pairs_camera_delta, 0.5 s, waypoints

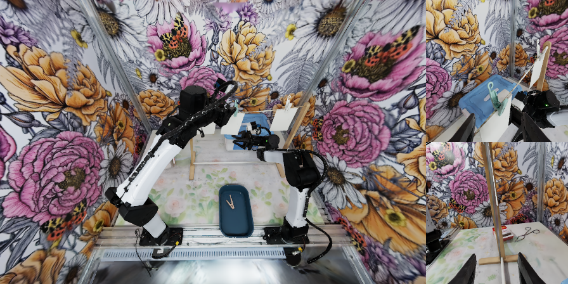R 117 -18 714, -99 -9 -10, -2 -68 73, 46. L 61 -138 519, 70 -40 59, 69 60 -42, 53. Camera 795, 0 -65 -76

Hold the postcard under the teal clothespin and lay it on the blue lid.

R: position x=-3 y=-6 z=-3 rotation rx=+0.2 ry=-0.7 rz=-0.7 grip=-1 | L: position x=+14 y=+1 z=+20 rotation rx=-1.2 ry=-0.4 rz=+1.8 grip=+1
